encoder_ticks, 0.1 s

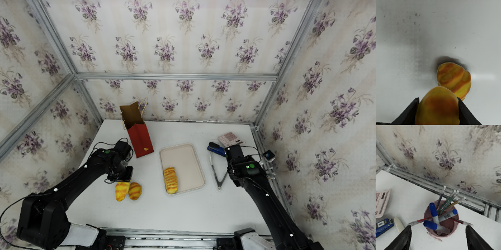R joints 12 68 61 -61 54 67, 258 -380 232, 41 -73 -54, -89 -45 -7, 65. L joints -16 84 63 -63 -2 -13, 258 239 103, 10 2 -99, -2 -100 -2, 41. Camera -87 -67 873, 68 0 -73, 1 -100 1
2185,2826,2744,1354,2667,2812,65,1869,3008,2763,1334,2025,1898,41

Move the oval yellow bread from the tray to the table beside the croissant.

2159,2892,2781,1322,2671,2944,55,1943,2976,2726,1357,2045,2012,36
